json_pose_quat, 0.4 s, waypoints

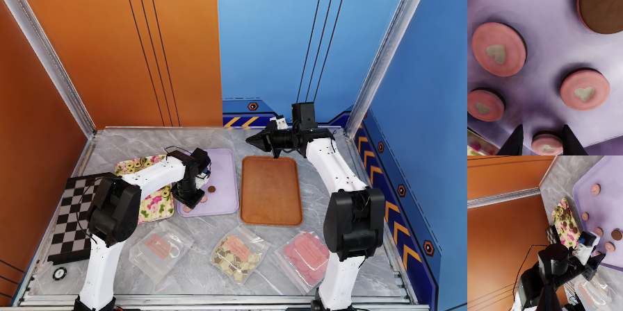R 457 -114 258, 32 87 -38, -23 -32 -92, 0. L 372 103 18, 4 8 -100, -55 -83 -9, 37. Camera -128 -62 881, 64 0 -77, 0 -100 -1
{"right": {"position": [0.457, -0.114, 0.258], "rotation": [0.552, -0.809, 0.191, -0.070], "gripper": 0.000}, "left": {"position": [0.372, 0.103, 0.018], "rotation": [0.044, -0.957, 0.287, -0.005], "gripper": 0.037}}

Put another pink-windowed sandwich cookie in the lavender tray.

{"right": {"position": [0.457, -0.114, 0.259], "rotation": [0.552, -0.809, 0.190, -0.070]}, "left": {"position": [0.375, 0.103, 0.057], "rotation": [0.044, -0.956, 0.289, -0.006]}}
